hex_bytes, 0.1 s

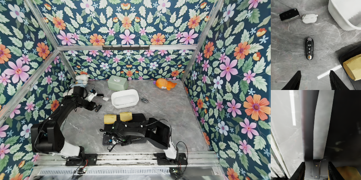R -54 854 227, 23 97 5, -18 0 98, 41. L -341 762 463, 22 90 39, 89 -3 -45, 52. Camera 889, 0 78 63, 100 1 0

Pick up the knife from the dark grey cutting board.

8017F97FB80080080092A7FD8067FE800800800705
